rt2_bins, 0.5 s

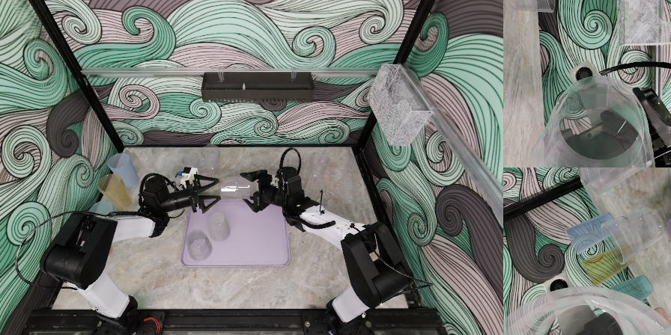R 369 -30 193, 51 81 -30, -46 -4 -89, 82. L 352 62 195, 33 -94 -4, -3 -5 100, 96. Camera -129 -58 877, 65 0 -76, 0 -100 -1

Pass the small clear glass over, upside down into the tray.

0 128 128 128 128 127 128 79 128 110 129 127 128 127 1
